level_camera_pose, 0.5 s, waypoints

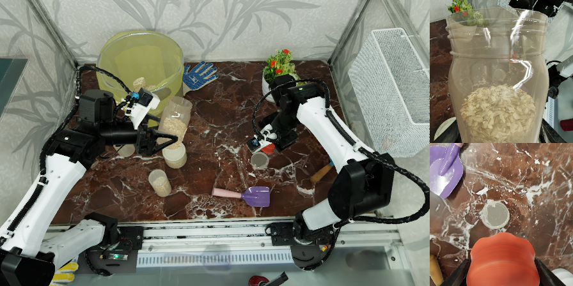R 181 739 394, -17 99 3, -55 -12 82, 65. L -119 607 352, 87 41 27, 44 -38 -82, 70. Camera 887, 1 89 46, 100 -1 0
R545685349483599503445488582065 L470652338587541527544462418070

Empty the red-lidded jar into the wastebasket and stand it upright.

R558693356495600505457493590024 L467643346590538521541440431030
